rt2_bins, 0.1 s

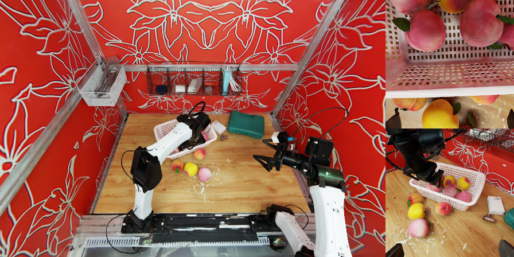R 212 -210 327, 60 74 -31, 78 -63 0, 88. L 347 87 168, 30 13 -95, 38 -93 0, 98. Camera -132 74 869, 65 -1 -76, -1 -100 0

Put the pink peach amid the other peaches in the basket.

0 128 128 128 128 128 128 28 113 115 117 127 132 131 0
